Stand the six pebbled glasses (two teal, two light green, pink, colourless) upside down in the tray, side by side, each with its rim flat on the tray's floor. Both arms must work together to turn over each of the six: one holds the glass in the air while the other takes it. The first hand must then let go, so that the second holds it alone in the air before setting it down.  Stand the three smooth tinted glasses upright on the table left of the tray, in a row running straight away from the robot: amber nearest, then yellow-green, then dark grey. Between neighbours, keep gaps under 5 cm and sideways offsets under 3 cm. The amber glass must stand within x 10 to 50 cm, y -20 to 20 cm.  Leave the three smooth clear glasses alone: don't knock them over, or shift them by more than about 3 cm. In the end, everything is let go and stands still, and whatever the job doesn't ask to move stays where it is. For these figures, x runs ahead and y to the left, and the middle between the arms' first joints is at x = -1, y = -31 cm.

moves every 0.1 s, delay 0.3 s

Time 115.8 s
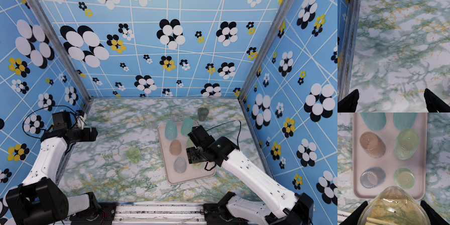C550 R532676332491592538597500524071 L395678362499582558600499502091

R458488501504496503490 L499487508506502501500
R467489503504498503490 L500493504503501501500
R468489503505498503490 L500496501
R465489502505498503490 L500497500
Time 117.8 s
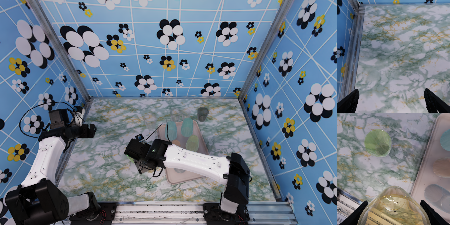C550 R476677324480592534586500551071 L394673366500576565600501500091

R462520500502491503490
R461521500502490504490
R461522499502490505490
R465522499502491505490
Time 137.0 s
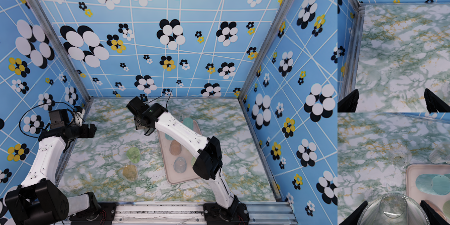C550 R473666372486583555598502522071 L394673366499576564600501500092

R476538504502502499490
R484527504503502499490
R483526504503502500490
R482527504504502500490
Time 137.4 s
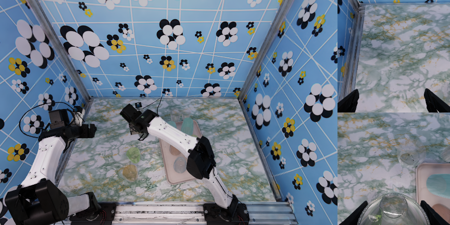C550 R465677371487583554597501522071 L394673366499576564600501500092

R478534504503502500490
R479539502502502499490
R483535502503502500490
R487524504504502501490
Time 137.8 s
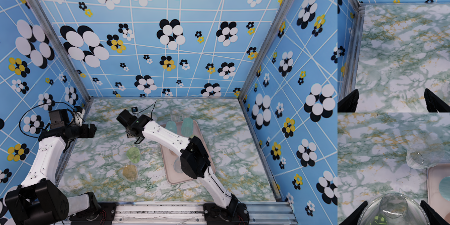C550 R459686372486583554597502524071 L394673366499576564600501500092

R491513505504503502490
R495513504504503501490
R498516502503503499490
R500517501502503498490
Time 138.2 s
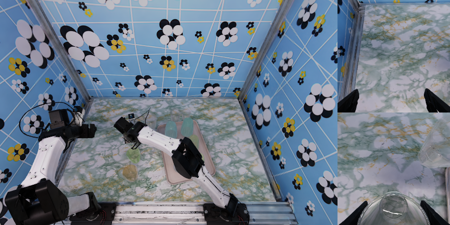C550 R453697372485583553597501525071 L394673366499576564600501500092

R501517500502503498490
R503516499502503498490
R503513499502503498490
R503512499502503498490
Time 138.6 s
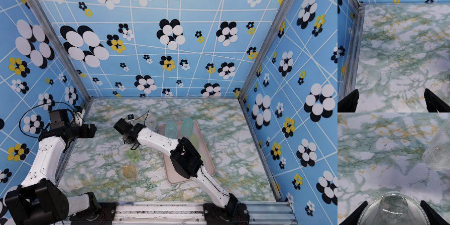C550 R451701373484582554597503525071 L394673366499576564600501500092

R502511500502503499490
R503511499502503498490
R504511499502502497490
R504508499502502497490
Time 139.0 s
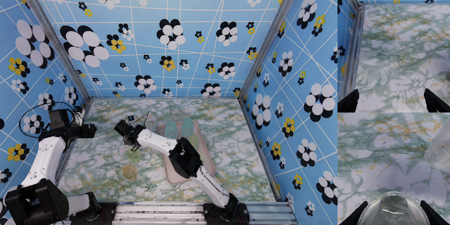C550 R451703373484582554597503524071 L394673366499576564600501500092

R504507499502502497490
R504507499501502497490
R505507498501502497490
R504507498501502498490
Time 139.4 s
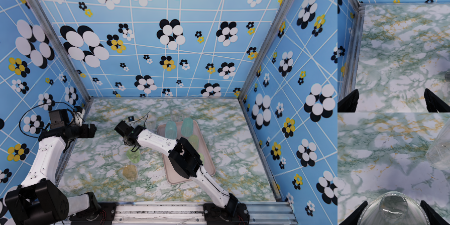C550 R451704373484582555597503524071 L394673366499576564600501500092

R503505499
R502502500
R502502500
R502502500
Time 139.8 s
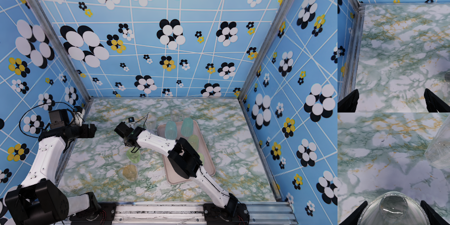C550 R452706373486582556597501524071 L394673366499576564600501500092

R502502500
R502502499
R502502499
R502502499499500499521
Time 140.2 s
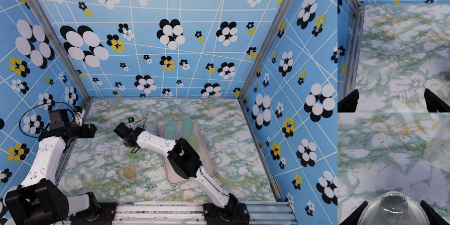C550 R452706373486581557597501523071 L394673366499576564600501500092

R502502499499500499521
R502502499499500499519
hold
hold
hold
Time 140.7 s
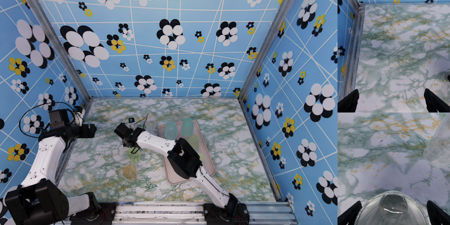C550 R452706373487581557597500522090 L394673366499576564600501500092

R499498500
R499498500
R499494499
R498491499
R499481497
